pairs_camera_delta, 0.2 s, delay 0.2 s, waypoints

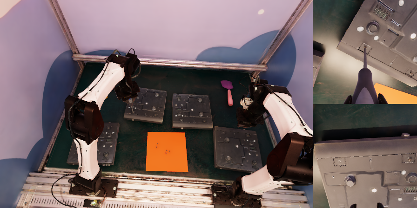R 392 95 792, -1 55 84, 98 16 -9, 20. L -129 -18 833, 1 54 84, 91 -36 22, 26. Camera 851, 2 -55 -84

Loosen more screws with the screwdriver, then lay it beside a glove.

R: position x=-1 y=+1 z=+0 rotation rx=+0.0 ry=-0.1 rz=+0.4 grip=-1 | L: position x=+2 y=-3 z=-5 rotation rx=+0.6 ry=-13.0 rz=-20.7 grip=-26
